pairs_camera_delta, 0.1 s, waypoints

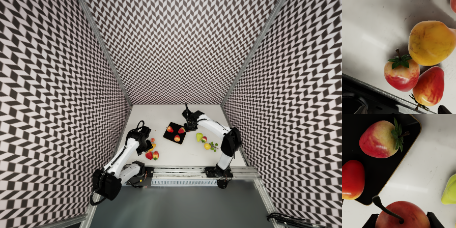R 155 143 840, -3 52 85, 98 -13 12, 43. L -198 286 755, 1 63 78, 86 -41 31, 68. Camera 882, -1 -63 -78

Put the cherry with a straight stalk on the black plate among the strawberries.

R: position x=-30 y=-8 z=+6 rotation rx=-0.2 ry=+1.8 rz=-0.5 grip=-4 | L: position x=+0 y=+0 z=+0 rotation rx=+0.1 ry=+0.1 rz=+0.1 grip=+1
